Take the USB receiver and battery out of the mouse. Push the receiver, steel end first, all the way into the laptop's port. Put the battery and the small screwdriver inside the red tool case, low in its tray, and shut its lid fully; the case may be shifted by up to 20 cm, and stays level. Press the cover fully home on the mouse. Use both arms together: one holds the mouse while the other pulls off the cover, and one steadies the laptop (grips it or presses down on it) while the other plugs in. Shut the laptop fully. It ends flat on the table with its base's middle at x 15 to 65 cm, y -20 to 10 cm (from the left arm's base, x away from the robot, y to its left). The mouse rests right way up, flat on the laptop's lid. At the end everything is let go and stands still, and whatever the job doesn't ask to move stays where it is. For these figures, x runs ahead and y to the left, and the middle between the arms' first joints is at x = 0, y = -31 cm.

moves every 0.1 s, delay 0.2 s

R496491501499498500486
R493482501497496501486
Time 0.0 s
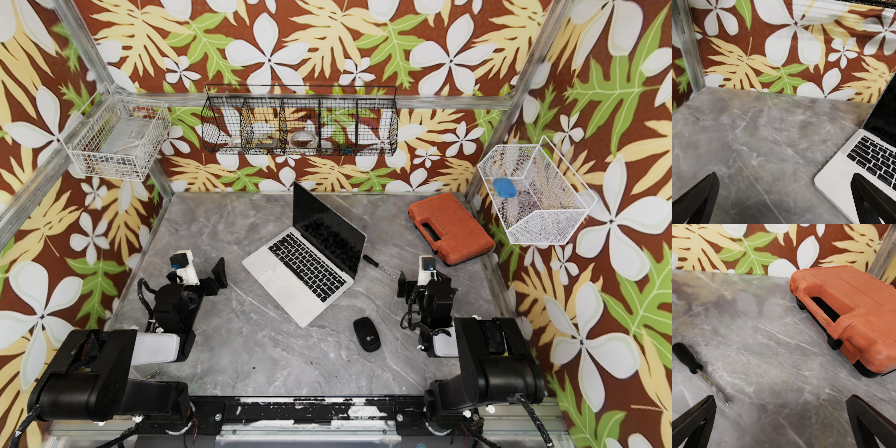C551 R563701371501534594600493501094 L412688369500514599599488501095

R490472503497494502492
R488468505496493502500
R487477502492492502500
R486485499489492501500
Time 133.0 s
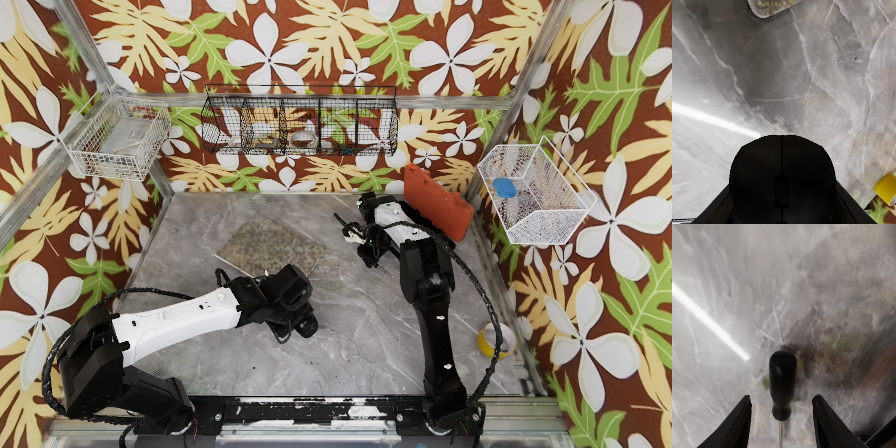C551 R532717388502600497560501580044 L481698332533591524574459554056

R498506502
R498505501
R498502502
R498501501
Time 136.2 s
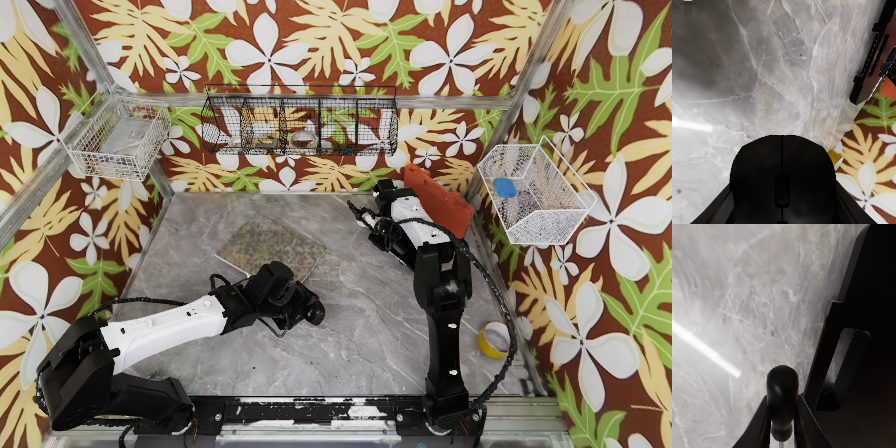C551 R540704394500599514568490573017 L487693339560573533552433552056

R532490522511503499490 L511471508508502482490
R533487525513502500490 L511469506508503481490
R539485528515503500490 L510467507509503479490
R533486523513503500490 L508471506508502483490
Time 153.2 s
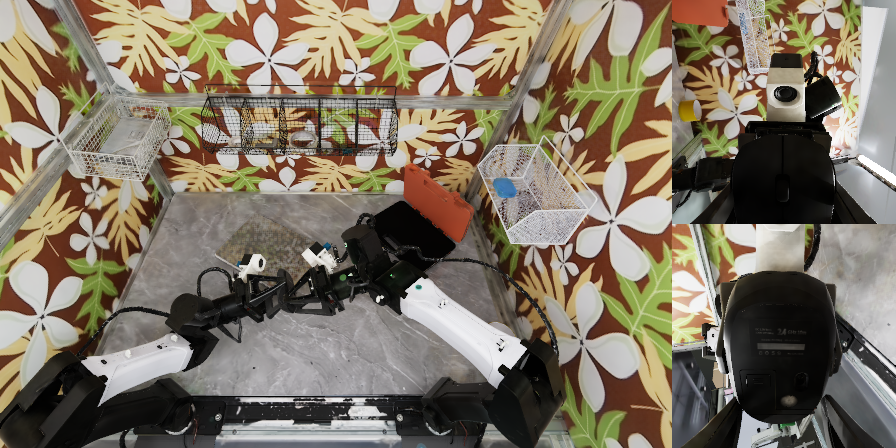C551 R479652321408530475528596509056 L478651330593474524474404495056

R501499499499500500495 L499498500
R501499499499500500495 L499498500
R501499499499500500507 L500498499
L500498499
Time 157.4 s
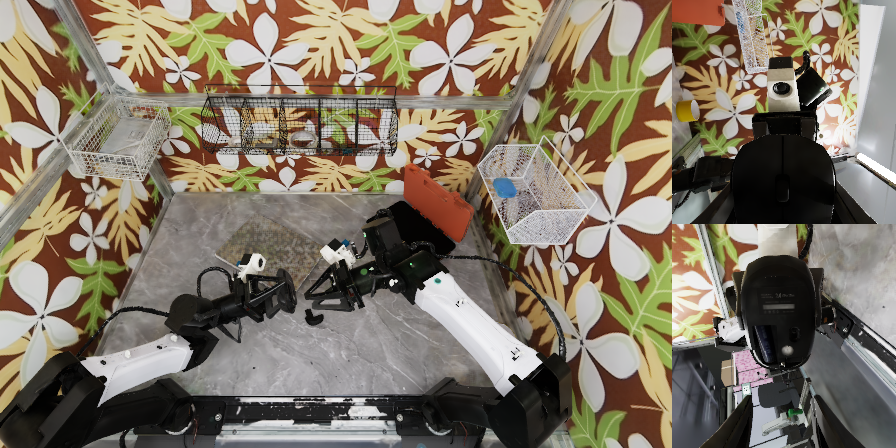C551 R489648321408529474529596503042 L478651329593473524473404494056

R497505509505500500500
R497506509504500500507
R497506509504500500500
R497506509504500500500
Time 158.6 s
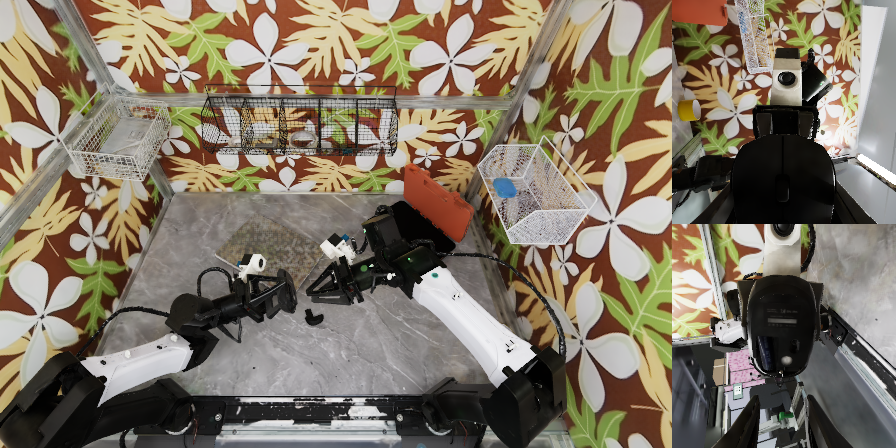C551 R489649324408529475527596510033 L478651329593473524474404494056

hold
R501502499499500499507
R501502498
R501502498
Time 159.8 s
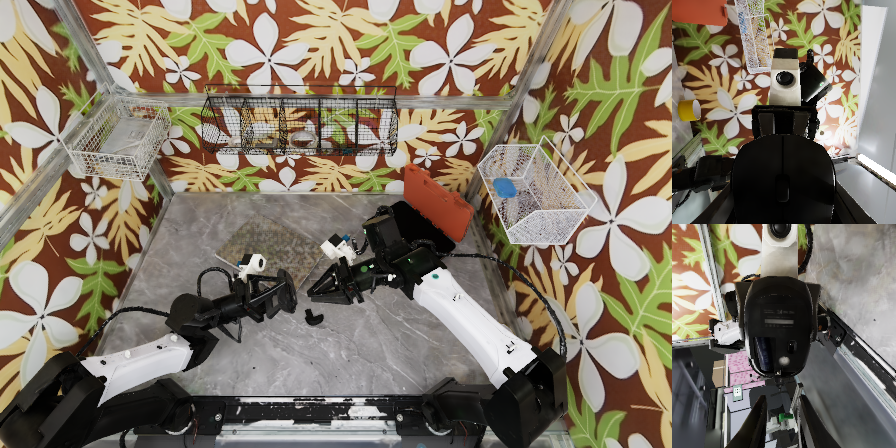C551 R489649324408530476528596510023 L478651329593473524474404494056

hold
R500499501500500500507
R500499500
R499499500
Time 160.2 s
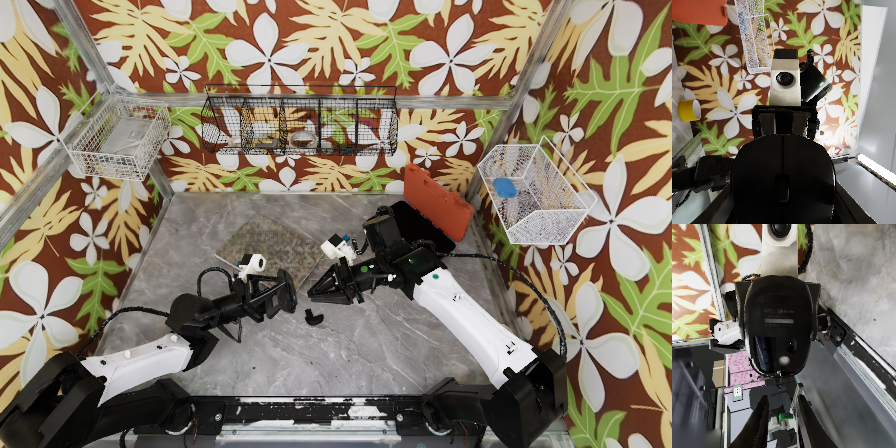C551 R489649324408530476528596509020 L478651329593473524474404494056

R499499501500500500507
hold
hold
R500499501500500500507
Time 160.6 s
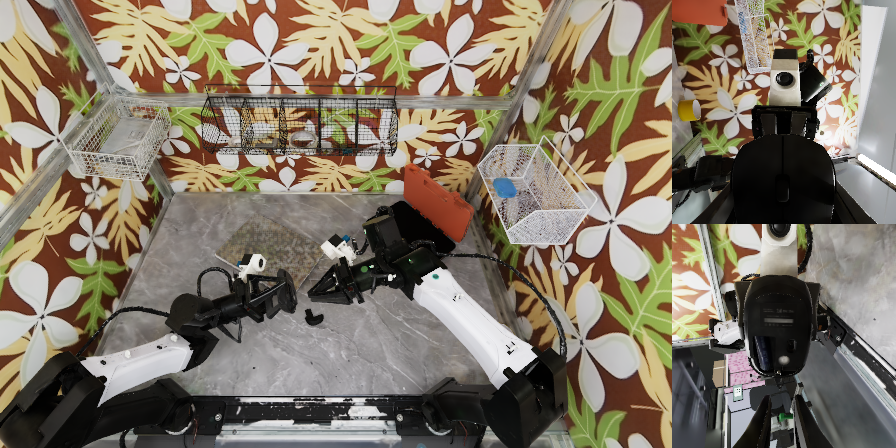C551 R489649324408530475528596509016 L478651329593473524474404494056

hold
hold
R499499501501500501507
hold
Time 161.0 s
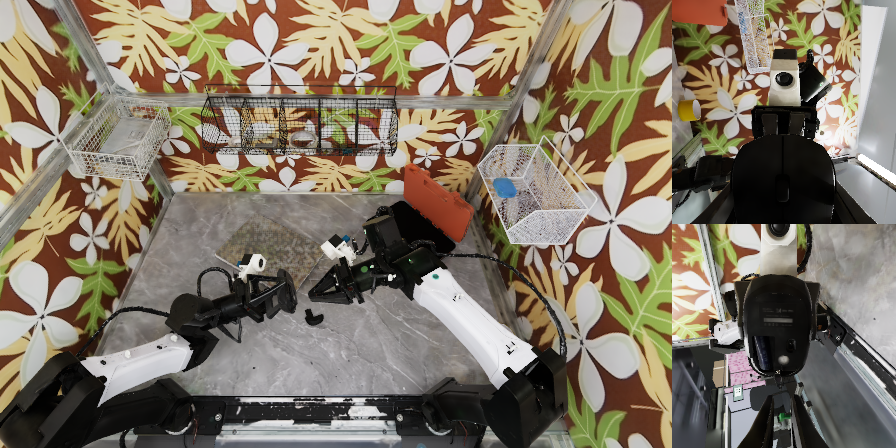C551 R489649324408530475528595509013 L478651329593473524474404494056

hold
R499500501501500500507
hold
hold
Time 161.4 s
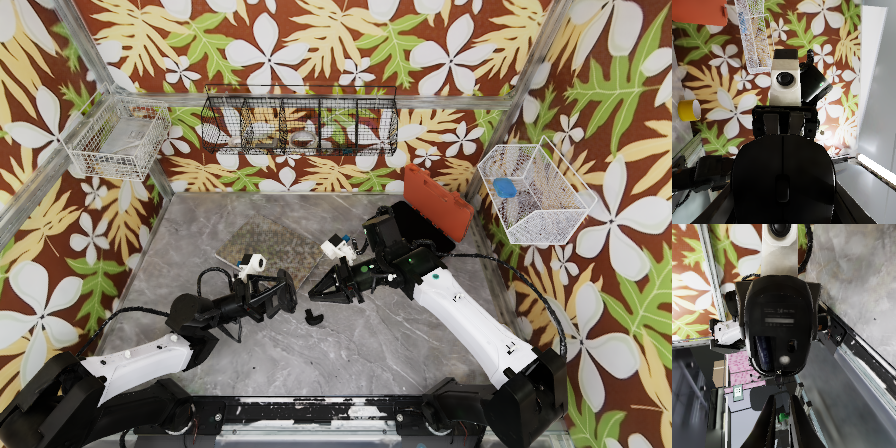C551 R489649324408530475528596509010 L478651329593473524474404494056

R500500501500500500507
hold
hold
R500500500500500500507
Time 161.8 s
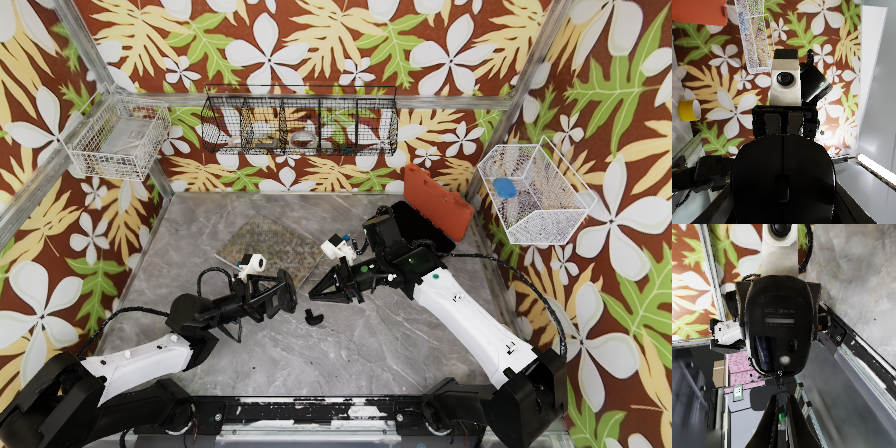C551 R489649324408530475528596509006 L478651329593473524474404494056

hold
hold
R500500501500500500507
hold
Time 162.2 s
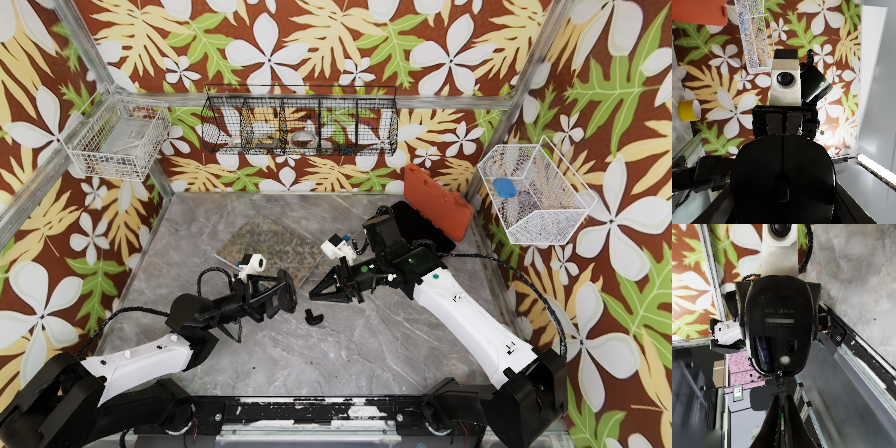C551 R489649324408530475528596509003 L478651329593473524474404494056

hold
R500500500500499500507
hold
hold
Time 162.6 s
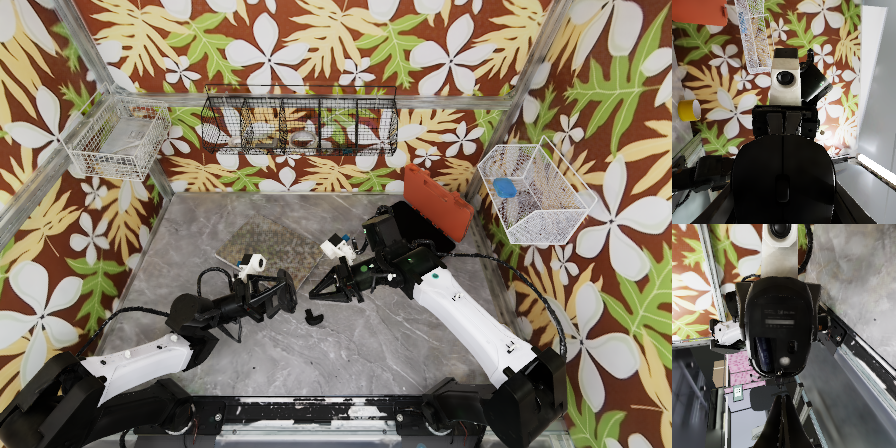C551 R489649324408530475528596509000 L478651329593473524474404494056

R501501498
R501501498
R501500498
hold
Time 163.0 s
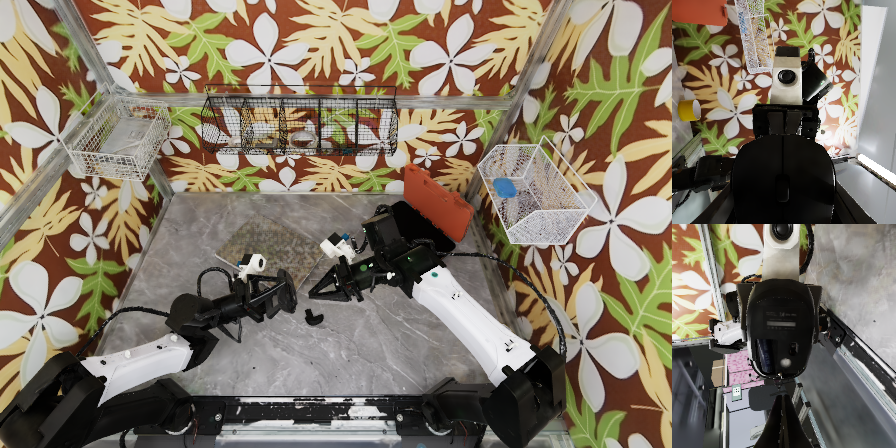C551 R489649324408530475528595510000 L478651329593473524474404494056

hold
hold
hold
R497502498501501501523
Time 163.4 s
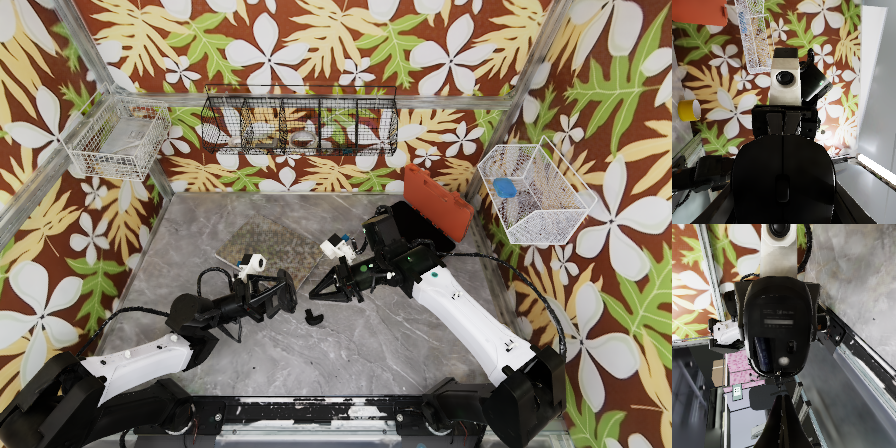C551 R489649324408530475529595509000 L478651329593473524474404494056

R495504496502501501523
R493507495503502502514
R493508494503502501500
R493506496503503501500
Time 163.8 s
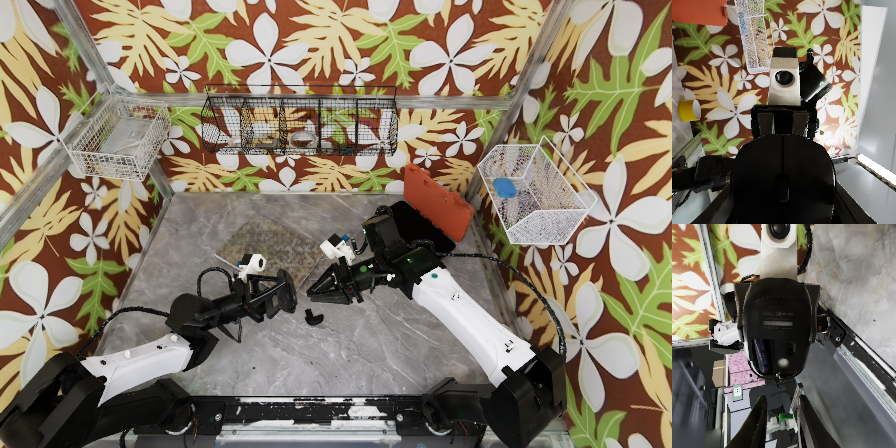C551 R489650324408529475528596509023 L478651329593473524474404494056

R493505498504503501500
R493506498504503501500
R493507498504503500500
R495504499503503500500
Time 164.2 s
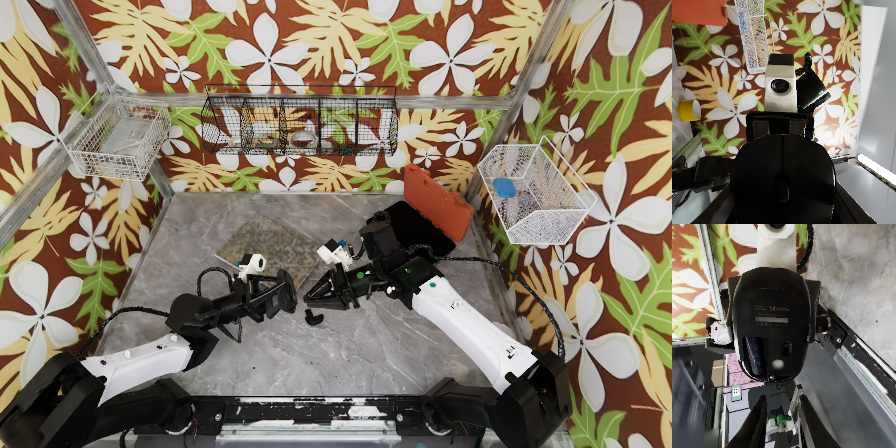C551 R487652322407529476527596511023 L478651329593473524474404494056

R497503500502503500500
R498502501502503500500
R499503500502503500500
R499503499
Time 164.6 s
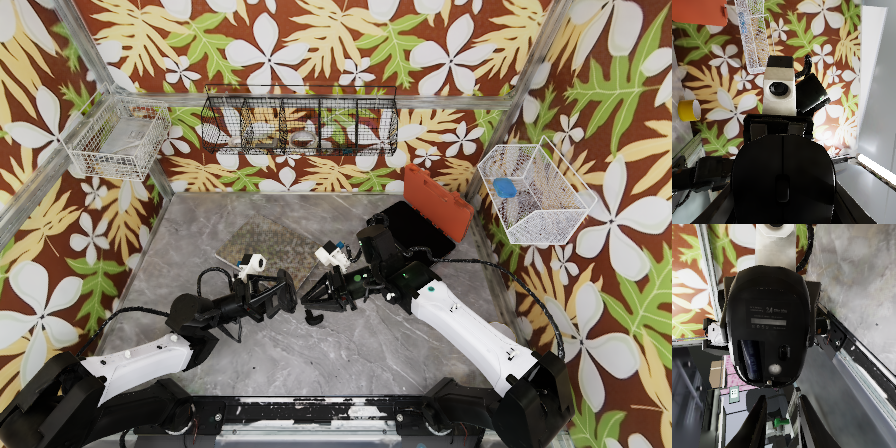C551 R486653322407529477526596512023 L478651329593473524474404494056

R499503499
hold
hold
hold
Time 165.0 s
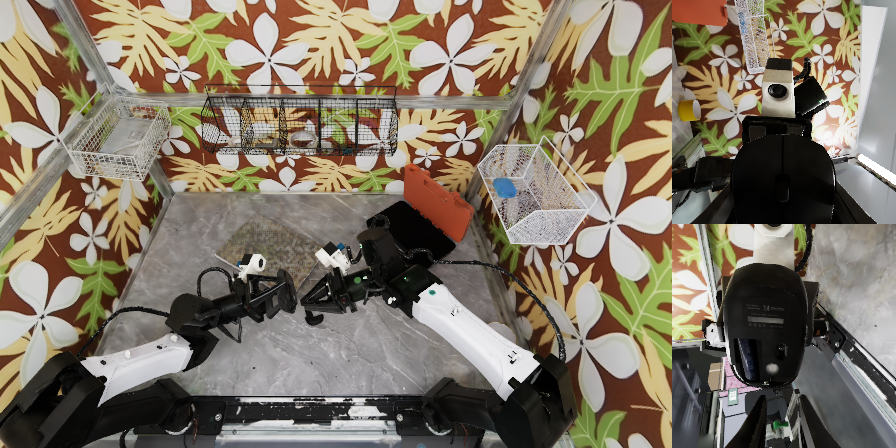C551 R486653321407529479527596513023 L478651329593473524474404494056

hold
hold
hold
hold
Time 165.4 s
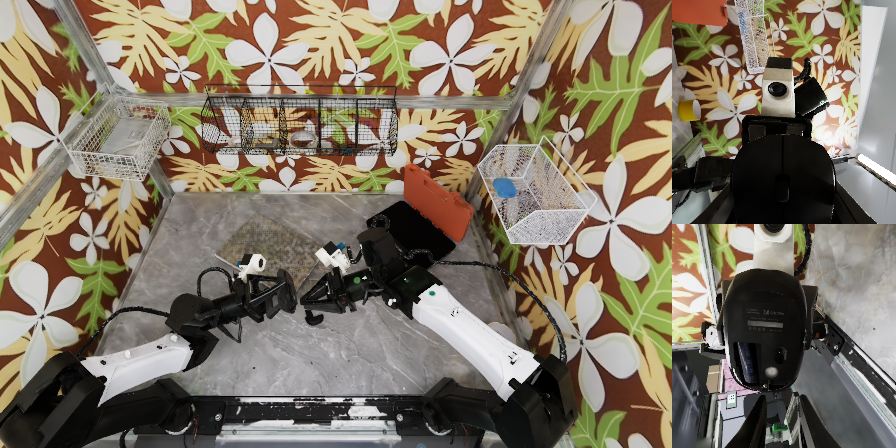C551 R485653322406529480527595513023 L478651329593473524474404494056

R498500498
R496501497
R494502496
R494502497
R496500500
R498499501
R499499502
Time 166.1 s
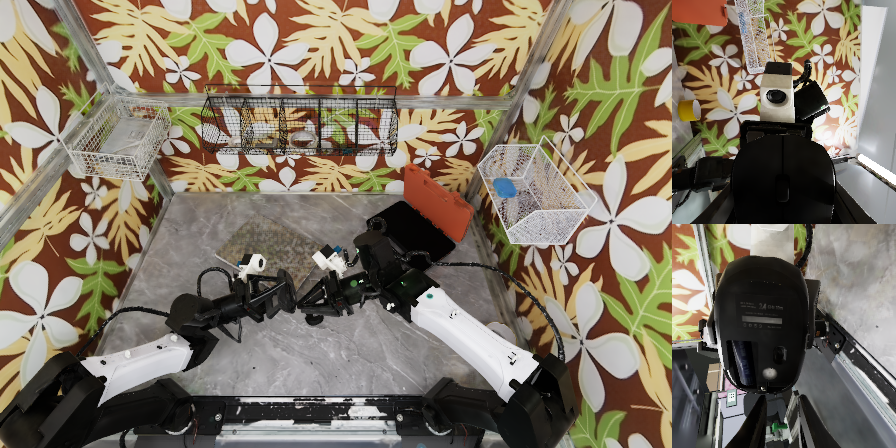C551 R484654320407529479527595513023 L478651329593473524474404494056

hold
hold
hold
R497500500
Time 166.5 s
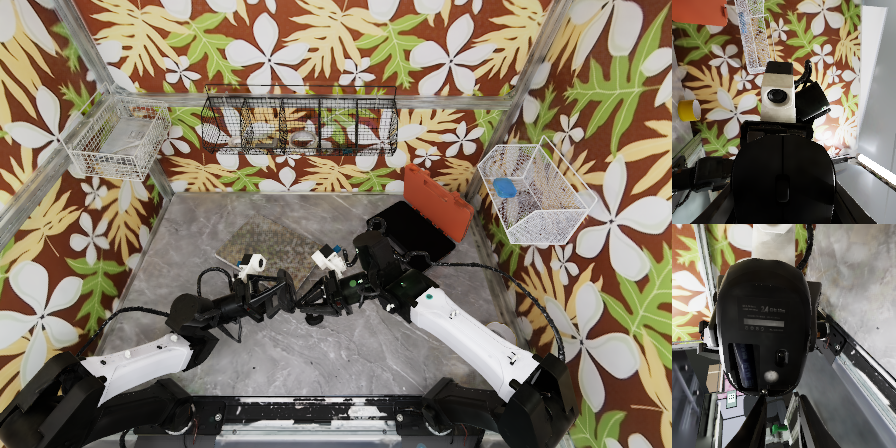C551 R483654320407529480527595513023 L478651329593473524474404494056

R495501500
R493502499
R492503500
R494504501
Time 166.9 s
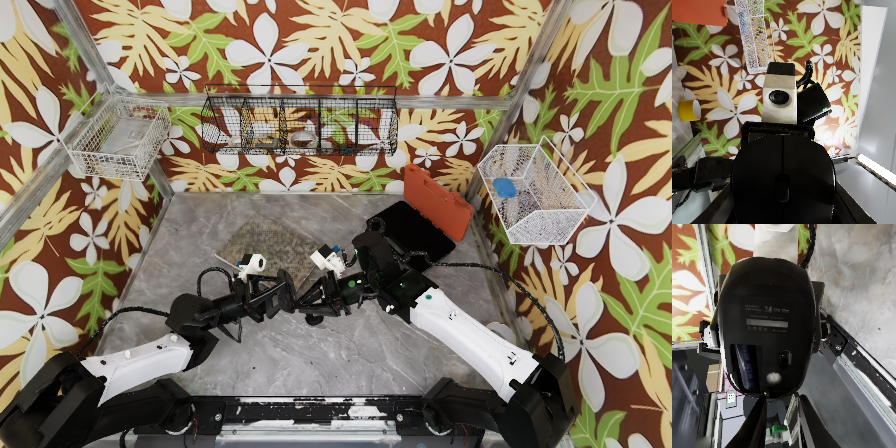C551 R483654320406529480527595514023 L478651329593473524474404494056

R496503503
R497504504
R498504503
R498504503
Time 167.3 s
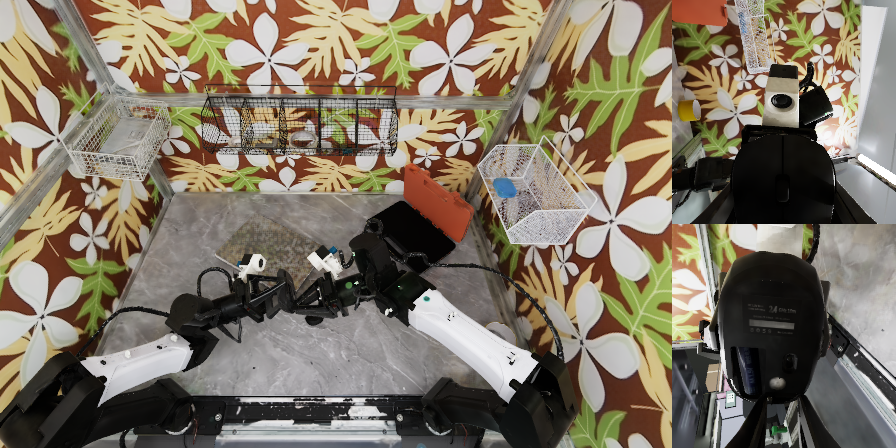C551 R481653319406529480526596514023 L478651330593473524474404494056

R498504503
R498504503
R498503502
R499501501
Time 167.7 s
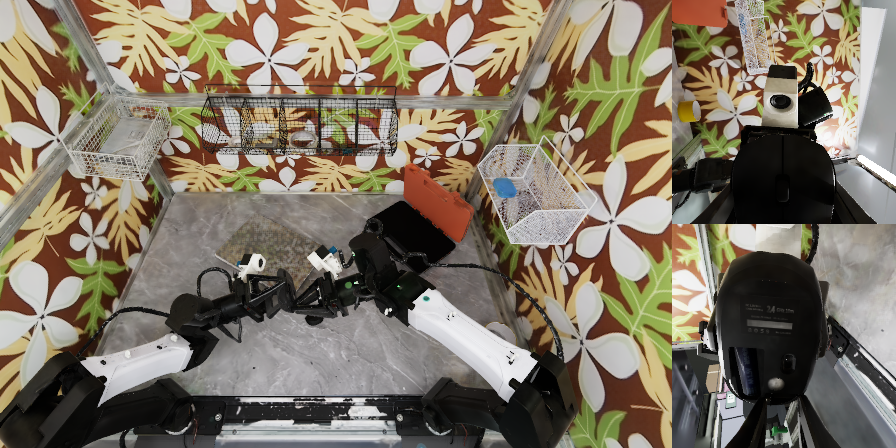C551 R481654319406529480526595514023 L478651330593473525474404494056

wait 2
R500501502
R500501503
R500501503
R500500504
R500501503
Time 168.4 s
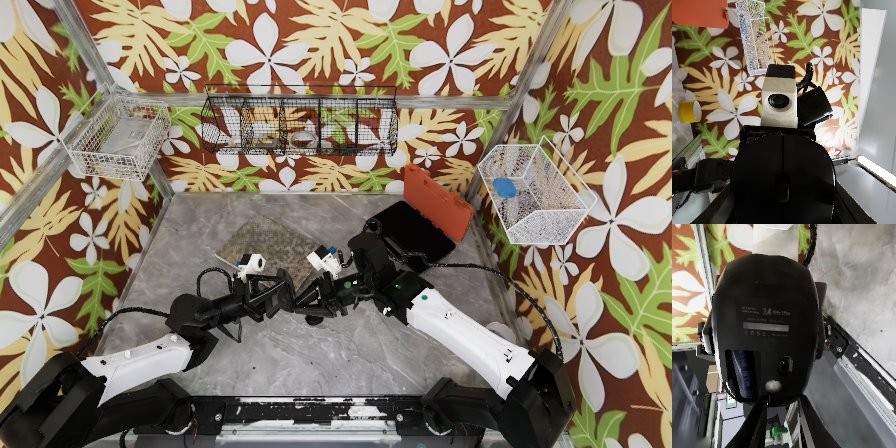C551 R481654320406529480527595513023 L478651330593473525474404494056

R500501503
R499501503
R498501503
R499501503
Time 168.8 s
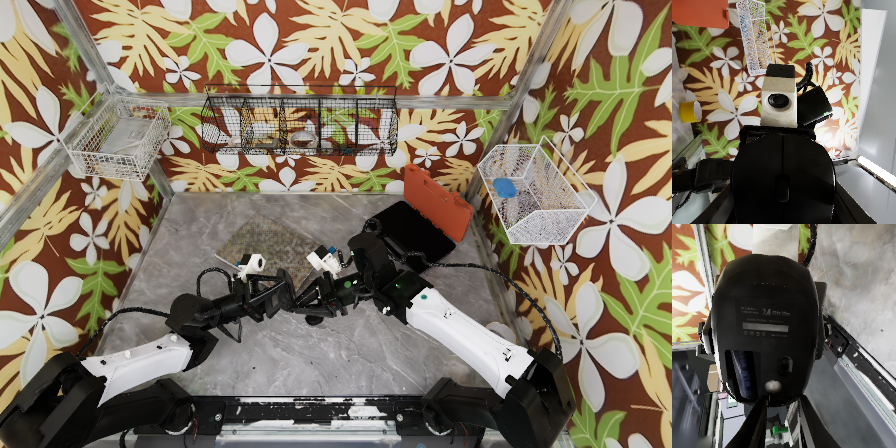C551 R481655320406529479526596513023 L478651330593474525474404495056

R499501503
R499501503
R499501503
R499501502
R499501502
R499501503
R499501503
R500500503
R501500503
R502500503
R503500504
R503500503
R503500502
R503499502
R503499502
R503499502
R502499501
R502499501
R501497500
R501497500 L499499501
R501497500 L499499502
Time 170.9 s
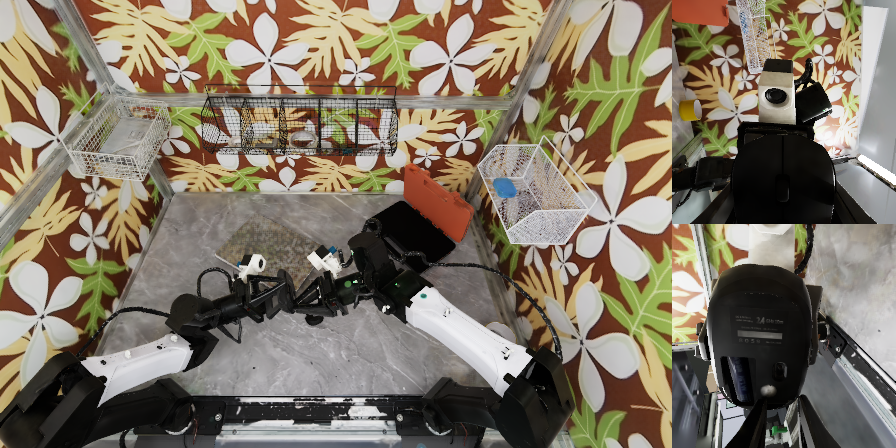C551 R481655320407529479527595513023 L478651329593474524474404495056

R501497500 L499499502
R501498500
R500498500
R500498500
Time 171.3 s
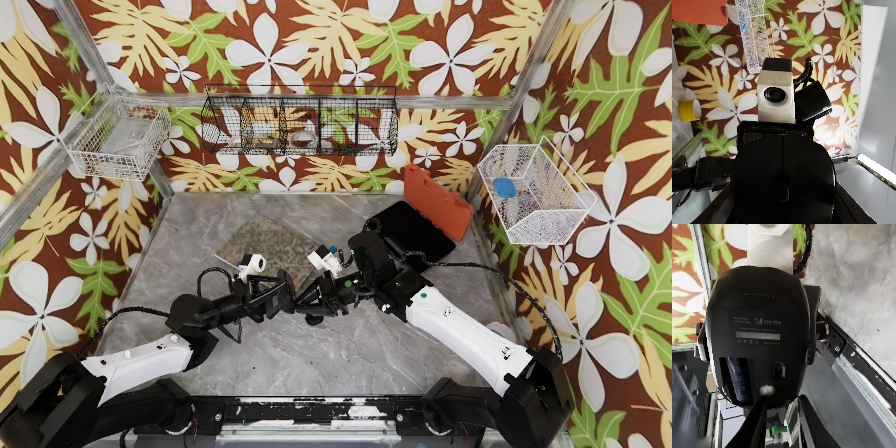C551 R481655320407530479527595513023 L478651329593473524474404494056

R500497500
R500498500
R500498500
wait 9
R499499499
hold
R498499499
hold
hold
hold
hold
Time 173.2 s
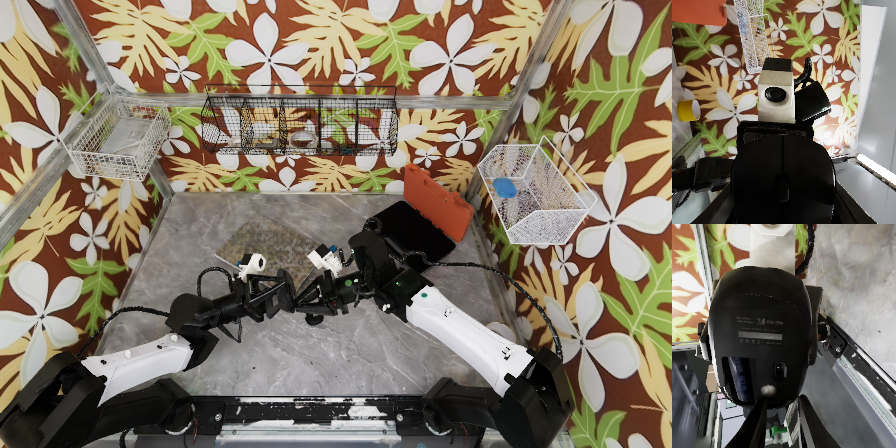C551 R481654321407529479527595513023 L478651330593473524474404494056

hold
R499501500
R498501499
R498500499
R498501499
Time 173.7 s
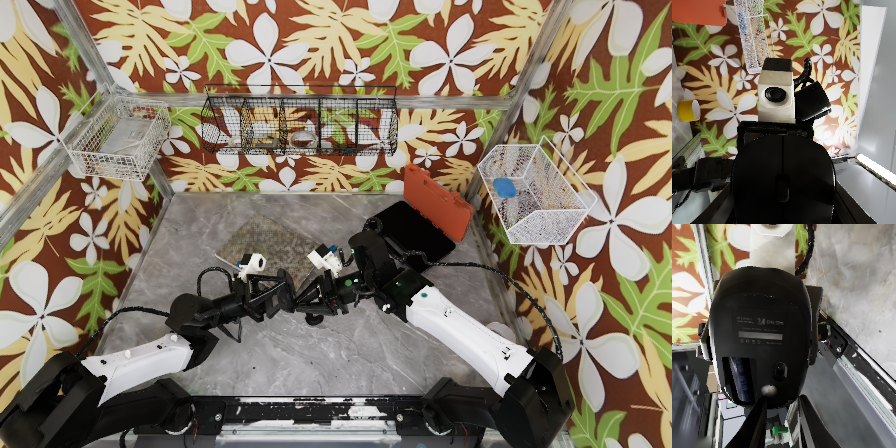C551 R481654321406529480527596513023 L478651330593473524474404494056

hold
hold
hold
R499501499500500500495
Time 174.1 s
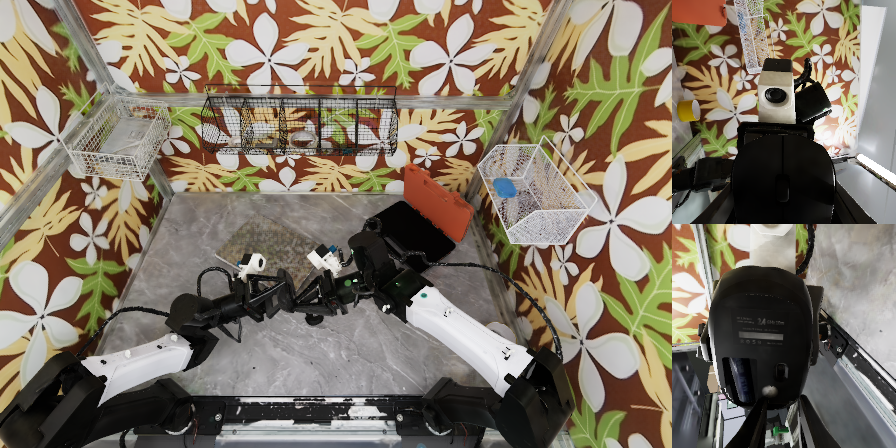C551 R481654321406529480527596512023 L478651330593473524474404494056

R499501499500500500495
R499501499500499500490
R499501499500499500491
R500501500500499500492
R500502500500500499494
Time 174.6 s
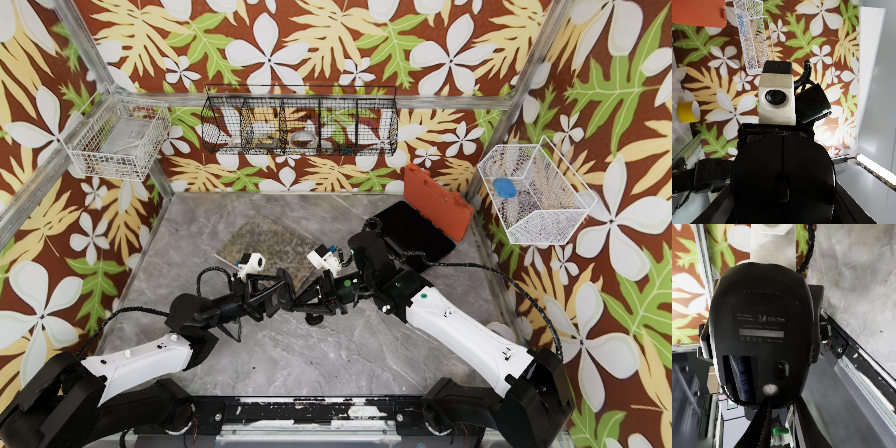C551 R481654321406529480527596513014 L478651330593473524474404494056

R500502500500500499495
R500502500500500499495
R500502500500500499505
hold
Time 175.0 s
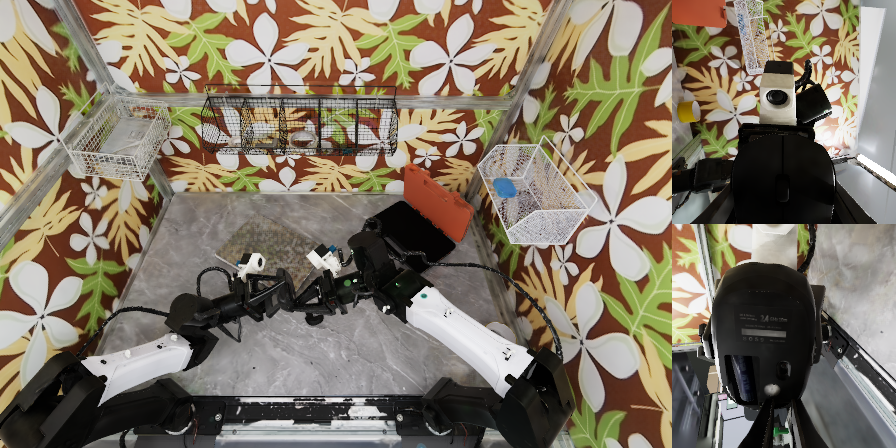C551 R481654320406529480527596513013 L478651330593473524474404494056

hold
hold
hold
R502501500
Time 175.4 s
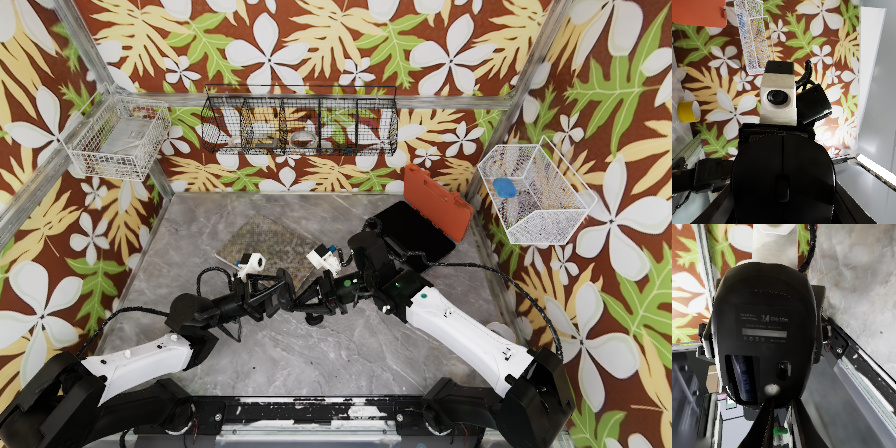C551 R481654321406529480527595513013 L478651330593473524474404494056

R503500501
R505500501
R506499501
R507499501
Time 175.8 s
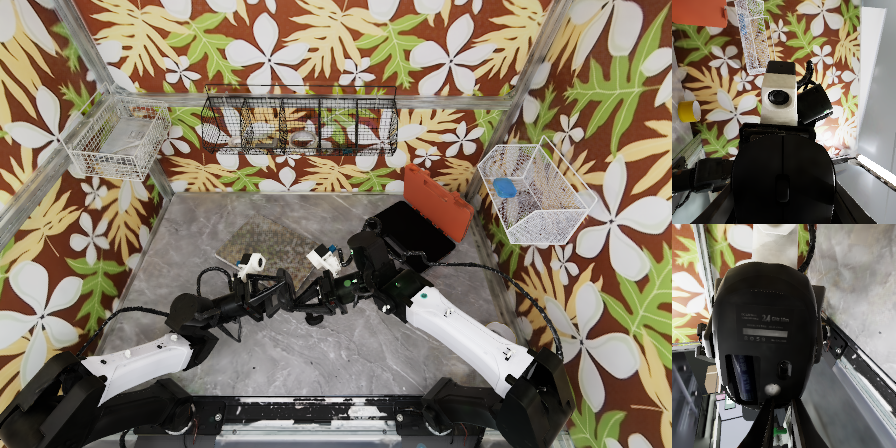C551 R481654320407529480527595514013 L478651330593473524474404494056

R508498501
R508498501
R507499501
R507499502
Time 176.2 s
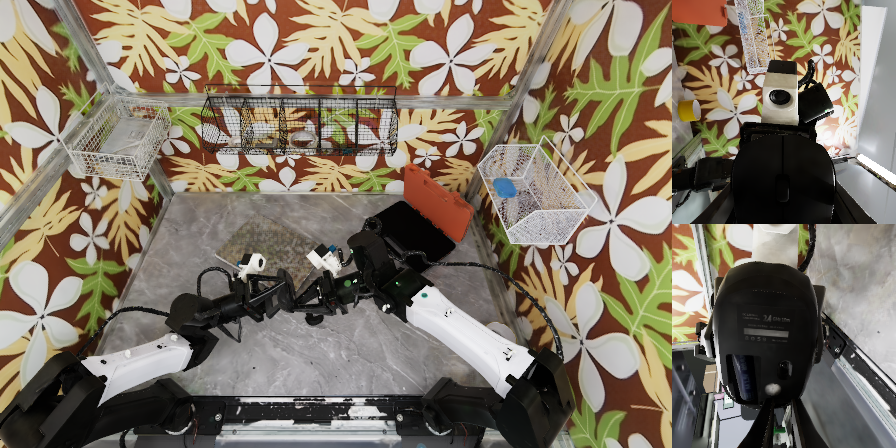C551 R481654320407530480528595515013 L478651330593473524474404494056

R507498502
R506498501
R506498501
R505498502
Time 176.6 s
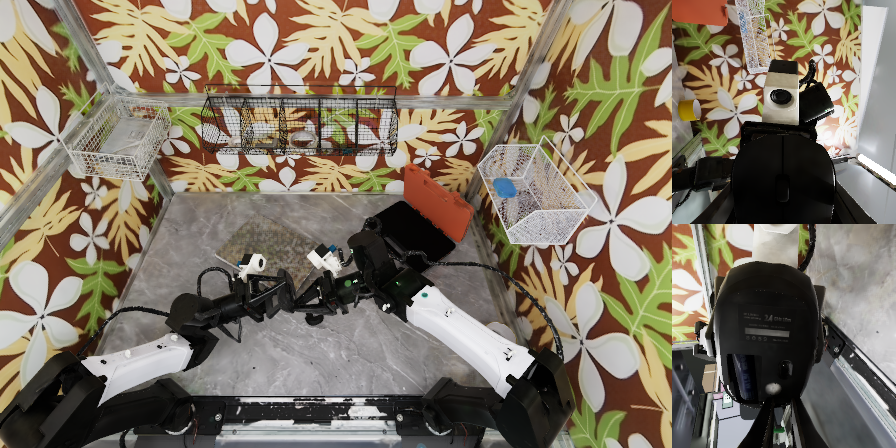C551 R481654320407530480528595515013 L478651330593473524474404495056

R505498502
R504499501
hold
hold
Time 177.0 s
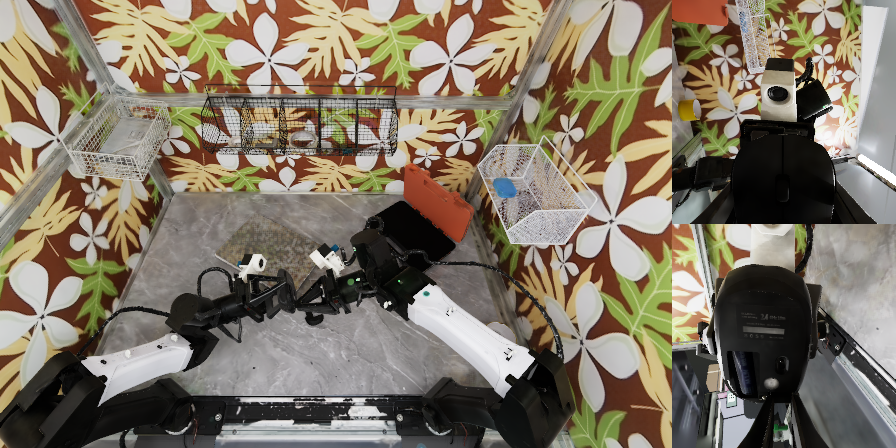C551 R483654321407530479528595512013 L478651330593474524474404495056

hold
hold
hold
hold
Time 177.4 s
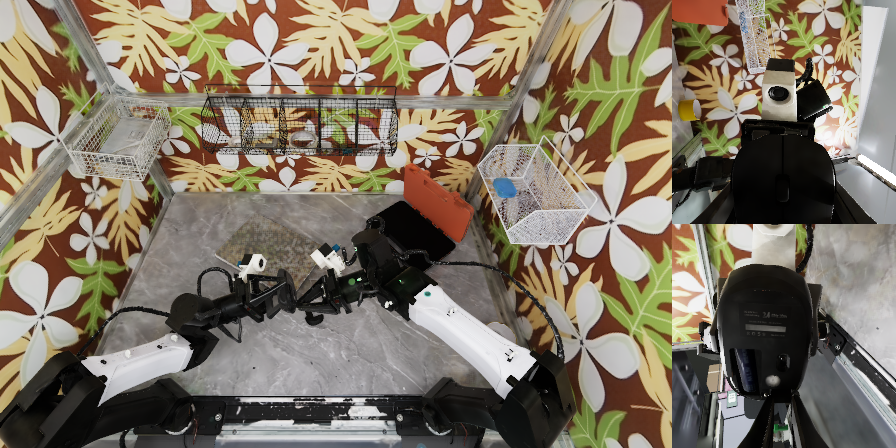C551 R483654321407530479527595513013 L478651330593474524474404495056

hold
R502499500
R505499501
R510497502
R514496504
R518495506
R520493507
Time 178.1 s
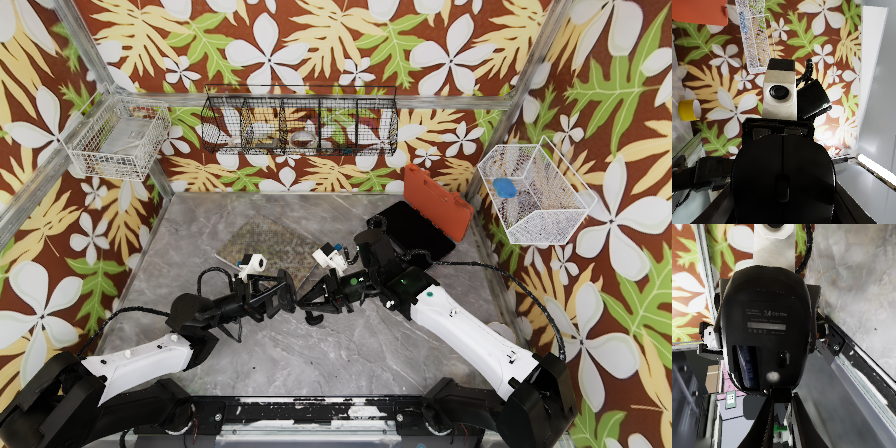C551 R485653321407530480528595513013 L478651330593473524474404495056

R521496510
R521499512498496501500
R519506517497495500500
R518511520497495500500
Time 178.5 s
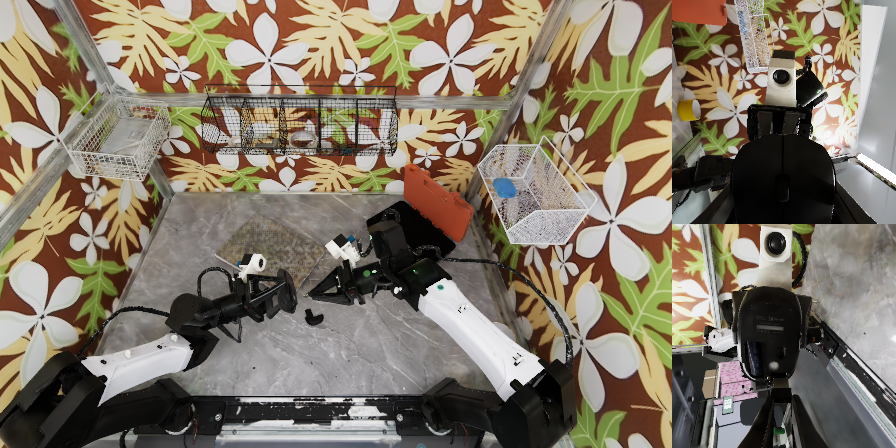C551 R491651326406530484528595515013 L478651329593473524474404494056

R515516521500495500500
R512518520503495500500
R507523521509495499500
R503527523514496498500
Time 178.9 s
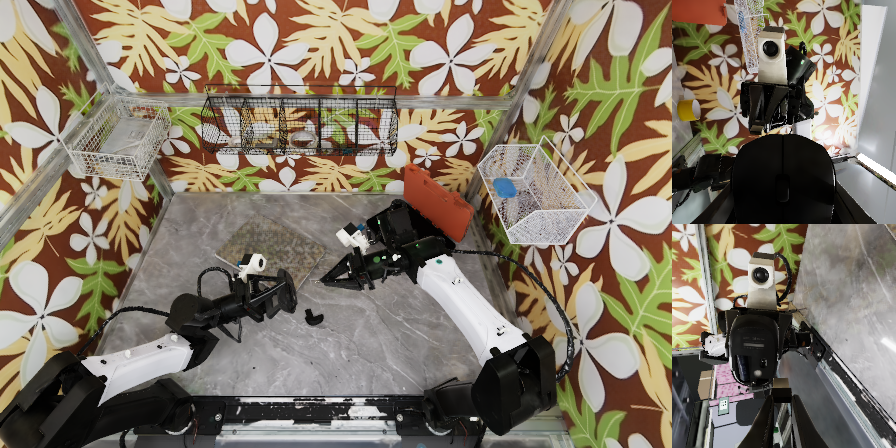C551 R496654336407532484530594517013 L478651329593473524474404494056

R500531526518497496500
R499535530522498495500
R499528524517499496500
R499532526518499495500
